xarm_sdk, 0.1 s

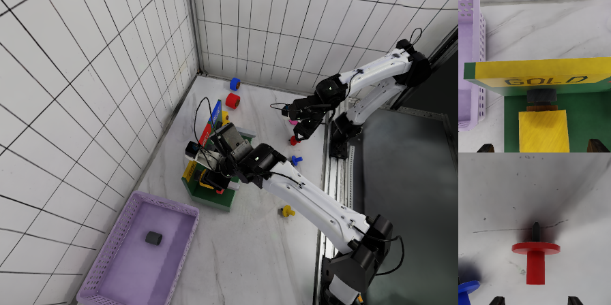R 179 -221 77, 8 -3 -100, -40 -92 -1, 46. L 460 101 211, 62 -7 -79, -7 -100 3, 61. Camera 317 346 798, 15 -48 -86, -96 -28 -1
right.set_servo_cartesian([179.5, -221.2, 77.3, -179.6, -5.0, -23.5])
right.set_gripper_position(420)
left.set_servo_cartesian([459.5, 100.6, 211.3, 178.0, -38.2, -2.9])
left.set_gripper_position(560)

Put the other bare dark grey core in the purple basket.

right.set_servo_cartesian([179.2, -221.1, 77.3, -179.3, -5.1, -23.5])
right.set_gripper_position(422)
left.set_servo_cartesian([441.9, 30.5, 212.8, 177.9, -45.2, 0.6])
left.set_gripper_position(567)
